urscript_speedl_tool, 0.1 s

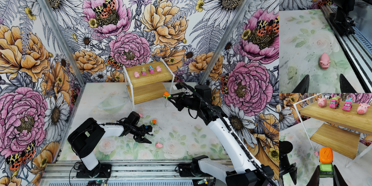R 185 567 443, -65 43 63, 70 1 71, 24. L 78 806 295, 85 47 -25, -26 -6 -96, 48. Camera 893, 1 77 64, 100 -1 0

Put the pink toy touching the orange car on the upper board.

speedl(in_tool([0.095, 0.081, 0.067, -0.45, 0.01, 0.21]), a=5) # right
rq_move(200) # right
speedl(in_tool([-0.066, 0.007, 0.088, -0.10, 0.03, 0.10]), a=5) # left
rq_move(116) # left
